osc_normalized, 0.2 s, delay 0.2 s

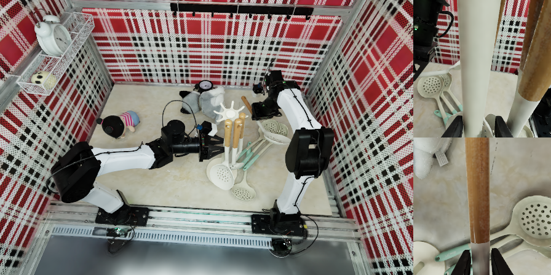R 408 -221 165, 26 22 -94, 32 -94 -13, 19. L 209 -76 238, 13 -99 -11, -99 -13 5, 35. Camera -196 -35 885, 56 3 -83, 6 -100 1

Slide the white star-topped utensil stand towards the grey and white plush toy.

[0.000, 0.000, 0.000, 0.000, 0.000, 0.000, 1.00, -0.002, -0.003, 0.002, 0.003, 0.010, 0.002, 0.27]
